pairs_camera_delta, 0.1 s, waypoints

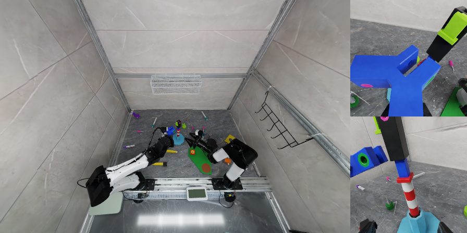R 108 160 849, -80 -45 39, 58 -46 67, 68. L -39 145 794, 27 -39 88, 95 -4 -31, 28. Camera 910, 0 -65 -76

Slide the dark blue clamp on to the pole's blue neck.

R: position x=+0 y=+0 z=-1 rotation rx=-0.1 ry=-0.1 rz=-0.2 grip=+1 | L: position x=+6 y=+13 z=+14 rotation rx=+2.1 ry=-7.2 rz=+4.5 grip=-28
